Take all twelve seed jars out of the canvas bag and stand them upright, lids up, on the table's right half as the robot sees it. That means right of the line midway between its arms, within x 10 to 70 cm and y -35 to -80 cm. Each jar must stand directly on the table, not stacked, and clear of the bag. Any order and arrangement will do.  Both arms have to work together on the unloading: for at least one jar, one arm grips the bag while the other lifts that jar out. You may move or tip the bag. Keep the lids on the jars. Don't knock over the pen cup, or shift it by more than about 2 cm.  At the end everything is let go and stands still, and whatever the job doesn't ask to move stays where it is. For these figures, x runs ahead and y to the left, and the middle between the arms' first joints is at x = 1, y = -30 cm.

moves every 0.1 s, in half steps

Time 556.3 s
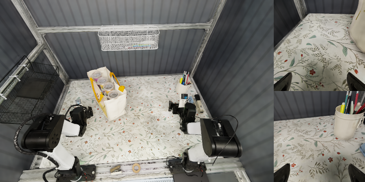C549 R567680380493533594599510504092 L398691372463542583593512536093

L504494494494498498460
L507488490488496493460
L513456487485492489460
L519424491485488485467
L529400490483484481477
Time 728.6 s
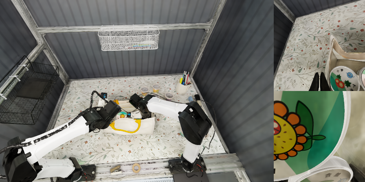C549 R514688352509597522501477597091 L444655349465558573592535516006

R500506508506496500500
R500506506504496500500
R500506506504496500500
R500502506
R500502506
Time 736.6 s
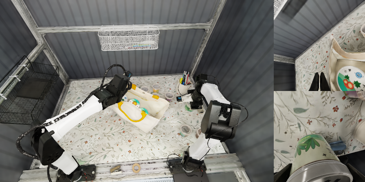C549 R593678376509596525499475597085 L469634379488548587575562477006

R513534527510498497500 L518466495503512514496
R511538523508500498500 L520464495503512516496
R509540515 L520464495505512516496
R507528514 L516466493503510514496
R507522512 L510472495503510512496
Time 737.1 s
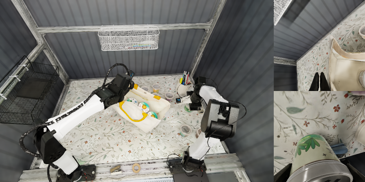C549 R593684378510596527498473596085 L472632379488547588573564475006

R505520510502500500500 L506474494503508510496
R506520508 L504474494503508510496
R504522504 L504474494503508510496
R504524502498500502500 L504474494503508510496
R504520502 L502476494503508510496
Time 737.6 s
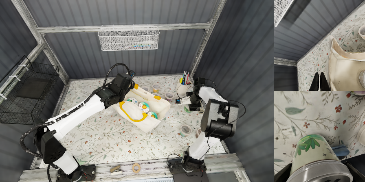C549 R593686377510596527498473596085 L473631379489546588572565475006

R504520500 L500480494502506508496
R502520498498500502500 L496484496502504506496
R502518498 L494488496
R504514502 L492492496
R504512502500500502514 L492494496
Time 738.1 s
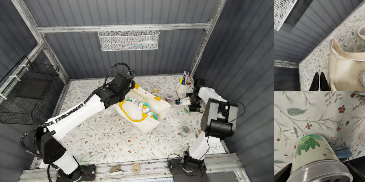C549 R593687377510596526499474597085 L474629379490545589569567474006

R504512502500500502507 L492494496
R504512502 L492496498
R502512500 L494498498
R500514500
R498512498
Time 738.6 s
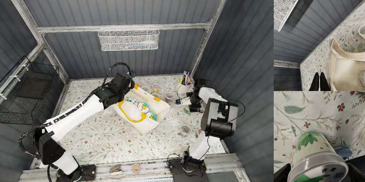C549 R594688377510596526499474597090 L473628378490545589568568473006

R496508498
R496504500
hold
hold
hold
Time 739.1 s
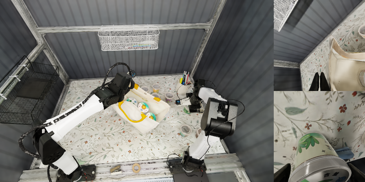C549 R594689377509596526499474597090 L473628378490545589568568473006

hold
hold
R498484494498500500500 L494510506498500494496
R497470486 L487520509497502488496
R489448479498502502500 L481534515495504484496
R481426475498504504500 L477542521495504480496
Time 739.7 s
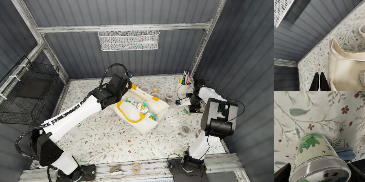C549 R593688376508597523499477597090 L469631379491547588571565473006

R467416474500508508500 L477548523493506480496
R455416472501512512500 L479550523493506478496
R438424465499514516494 L481552525493508478496
R428426460499516520494 L481552525493508478496
R426424458499518522489 L483552525495508480496
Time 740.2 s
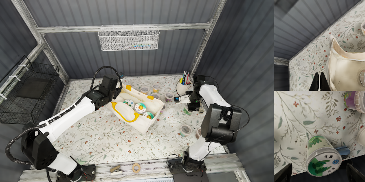C549 R587678371504597522505478597086 L461639381496552586578555471006

R426420458499520522489 L485552525495508480496
R426422458499522522489 L487548523495508480496
R426424458499522524489 L487546523495508482496
R426426456497522524489 L491542522497508484496
R426424456497522524491 L495536520497508486496
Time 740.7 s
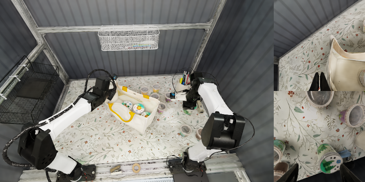C549 R573665365493597521518481596063 L454649385502556583584543468006

R424424456499522524495 L499528518499508488496
R422426454499522524500 L501524516499508490496
R424428452499522522500 L505522516500508492496
R424430456499522522500 L505520516500508492496
R422432456497524522500 L507520516500508492496
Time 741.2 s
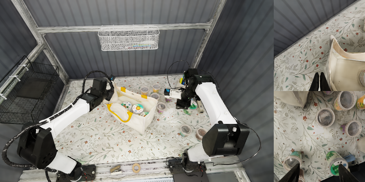C549 R560656359484596521528484595061 L451652385505558582586539467006

R422434458497524522500 L507520516500508492496
R420438458497526522500 L507522518498508492496
R422440458499526520500 L507524518498506492496
R420444460499526518500 L509520517498506494496
R420446464499526518500 L511516517500506494496
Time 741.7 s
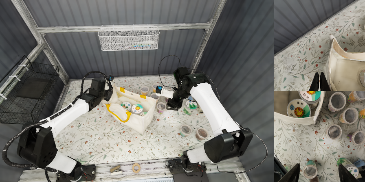C549 R544648353476595520538491592061 L450654386506559581587537467006

R419450472499526516500 L513516515500506496496
R419456476497526514500 L513514515500506496496
R419464482497524510500 L513514515500506496496
R420474490496524506500 L513514515502506496496
R430484498494522502500 L515512513502506496496
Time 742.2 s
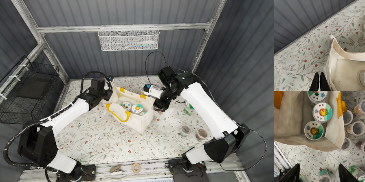C549 R525643348471594518546497589061 L450655387508559580587536465006

R438488503496520500500 L513508511
R464486504500518500500 L508506506
R472486502500514498500 L506506504
R474484505502512498500 L506506504
R478482505504510498500 L504504504
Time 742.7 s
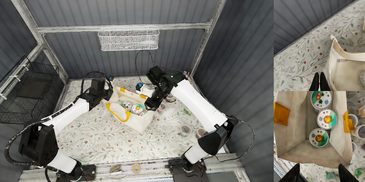C549 R517643348473595516551500586061 L450655388509558581586536465006

R480486503502508498500 L502504502
R482486505502508498500 L502504502
R484484505504506500500 L502504502
R484488503504504498500
R486486501504504498500
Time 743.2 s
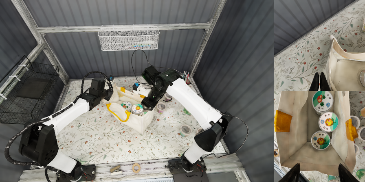C549 R512643349474595515552501585061 L451655388509558581586536464006

R488484501504504498500
R488486503504506498500
R488486503504506498500
R484486503
R482488503504504500500
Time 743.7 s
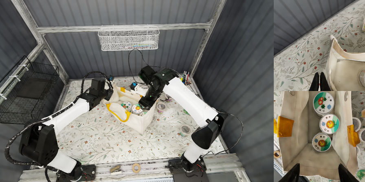C549 R510643349475596514553501585061 L451655388509558581586536464006

R488486503
R494486502
R496484502
R498484500
R498484500
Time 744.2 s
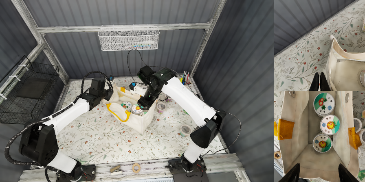C549 R509644349475596514553502585061 L451655388509558581586536464006

R498484500
R498486500
R500490500
R502494500
R502494500
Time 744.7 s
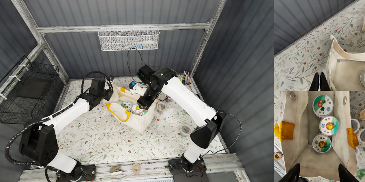C549 R508642349475596516554500584061 L451655388509558581586536464006

R500496500
R500496500
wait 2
R500512500496498494500
R498528500495496490500
R498554502489496479500
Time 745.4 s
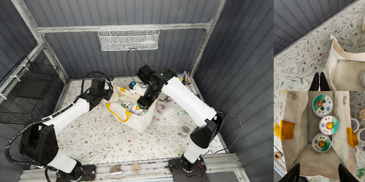C549 R508642349476596516554500584061 L451655388510558581586536464006

R496580504484494471500
R500600506482496465500
R504606506482498463500
R514602505486500463500
R518600505490502463500
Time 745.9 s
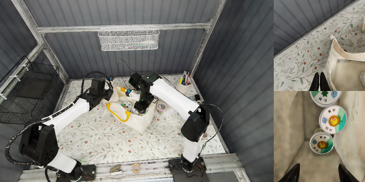C549 R508658350495600506552497585061 L451655388510558581586536464006

R518590503492502468513
R516582503493504474513
R516572497493504478508 L498504500
R521570491489502477500 L496504498
R517560491489502481500 L496504498
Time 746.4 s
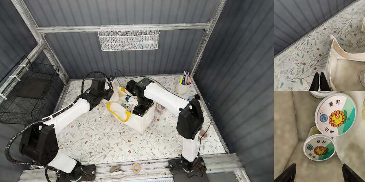C549 R509669351507600505553493585073 L451655388510558581586536464006

R514554493489502483500 L496504498
R512548495491502487500 L496504498
R512544495493502488500 L496504500
R512542493493502488500 L496504498
R510542495493502488500 L496504498
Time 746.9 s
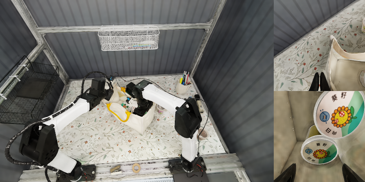C549 R510673351510599502553492584073 L451655388510558581586536464006

R510544495491502487500 L496504498
R512544493491502489500 L496504498
R512538493491502489500 L496504498
R512532493492502492500 L496504498
R510526495494502492500 L496504498
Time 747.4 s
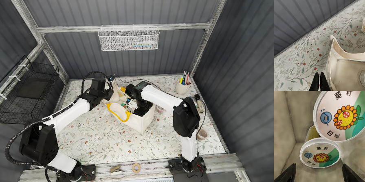C549 R510676350512599501554493584073 L451655388510558581586536464006

R510526495494500492500 L496504498
R512526493492500492500 L496504498
R512526493492500492500 L496504498
R510522493494500492500 L496504498
R506514496496500496500 L496504498
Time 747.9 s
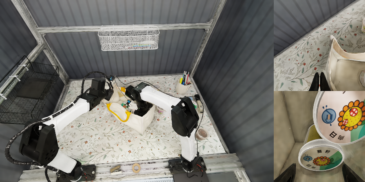C549 R511679350515599499554493584073 L451655388510558581586536464006

R504504498 L496504498
L496504498
L496504498
L496504498
L496504498
R504500502506498498508 L496504498
R508502506510494499508 L496504498
R506500506510494499515 L496504498
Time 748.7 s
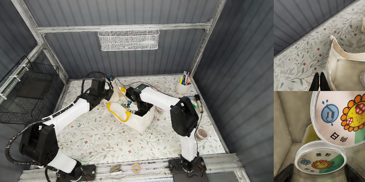C549 R512681350517598499554491584083 L451655388510557581586536464006

R500490506510496501511 L496504498
R500482502508496502506 L496504498
R500482502506496502500 L496504498
R500482502506496502500 L496504498
R500480500506496502500 L496504498
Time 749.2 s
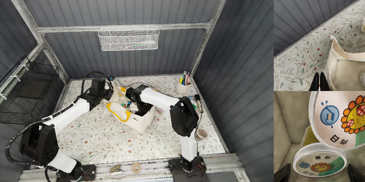C549 R512682350517599500553490584090 L451655388510557581586536464006

R500492504508498498500 L496504498
R502504508510502497500 L496504498
R502514506508504496500 L496504498
R502522504506504496500 L496504498
R500518502 L496504498
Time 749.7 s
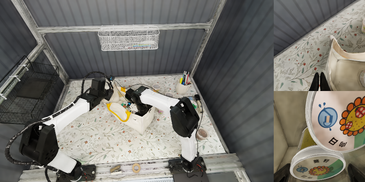C549 R512683351519598505553486584091 L451655388510557581586536464006

R500518502 L496504498
R498520502 L496504498
R498518502 L496504498
R498520502 L496504498
R498522500498502500500 L496504498
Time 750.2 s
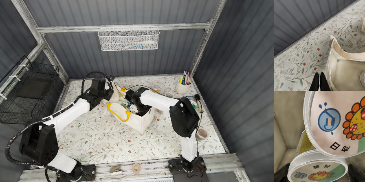C549 R512685351519598506553485584091 L451655388510557581586536464006

R498526500 L496504498
R498528500 L496504498
R498522500 L496504498
R498518500 L496504498
R498516500 L496504498
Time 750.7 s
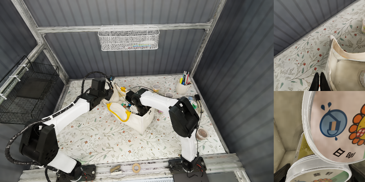C549 R512687351519598506553484583091 L451655388510557581586536464006

R498516500 L496504498
R498516500 L494504498
R498514500 L496504498
R498514500 L496504498
R498512498 L496504498
R500506498 L496504498
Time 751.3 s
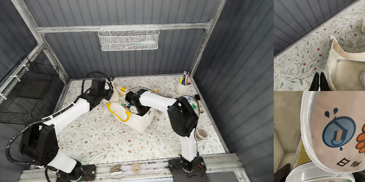C549 R512689351519598506553485583091 L451655388510557581586536464006

L496504498
L496504498
L496504498
L496504498
R500500498498500500494 L494504498
R500500498498500500494 L496504498
R500500498498500500489 L496504498
R500500498498500500489 L496504498
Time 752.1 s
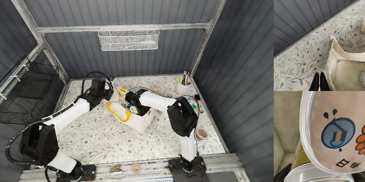C549 R512689351519598505553485583083 L451655388510557581586536464006

R500500498500500500489 L496504498
R500500498500500500494 L494504498
R500500500500500500494 L496504498
R502500500500500500494 L496504498
R500500500500500500504 L496504498
L494504498
L496504498
L496504498
L496504498
L496504498
L494504498
L494504498
L494504498
L494504498
L496504498
L496504498
R500486504504498500500 L496504498
R500474508508498502500 L496504498
R499458514518496505500 L496504498
R497444522528496507500 L496504498
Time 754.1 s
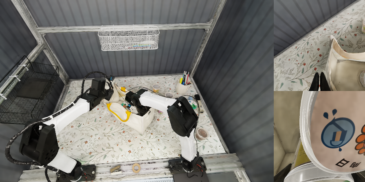C549 R512688351519598506553485583082 L451655388510557581586536464006

R501428524536496504500 L496504498
R502416528540494498500 L496504498
R503414526536494494500 L498504498
R507416522530494492500 L498504498
R507408518524496493500 L498504498
